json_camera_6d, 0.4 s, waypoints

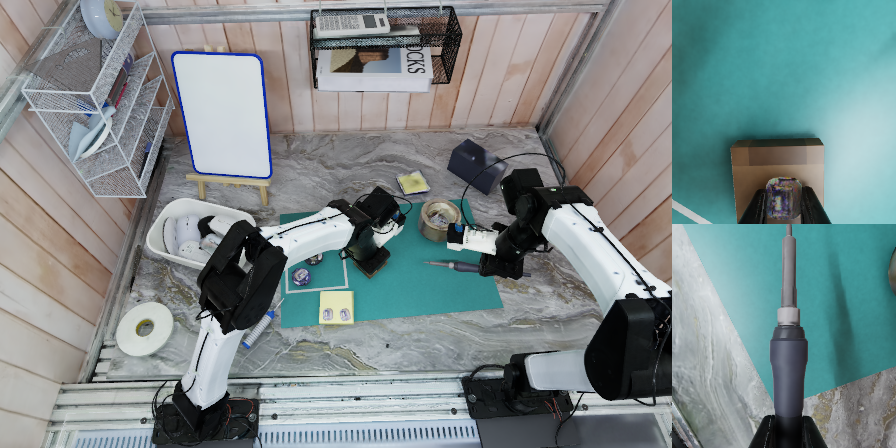R 306 90 834, -17 50 85, 31 -79 53, 15. L 81 85 954, 25 38 89, 65 62 -44, 19. Camera 871, -2 -56 -83
{"right": {"position": [0.306, 0.090, 0.834], "rotation": [-0.934, -0.356, 0.019, 0.312, -0.790, 0.528], "gripper": 0.015}, "left": {"position": [0.081, 0.085, 0.954], "rotation": [0.722, -0.686, 0.091, 0.647, 0.622, -0.441], "gripper": 0.019}}

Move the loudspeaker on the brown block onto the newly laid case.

{"right": {"position": [0.306, 0.090, 0.834], "rotation": [-0.934, -0.356, 0.019, 0.312, -0.790, 0.528], "gripper": 0.000}, "left": {"position": [0.082, 0.084, 0.954], "rotation": [0.718, -0.690, 0.091, 0.652, 0.620, -0.438], "gripper": 0.011}}
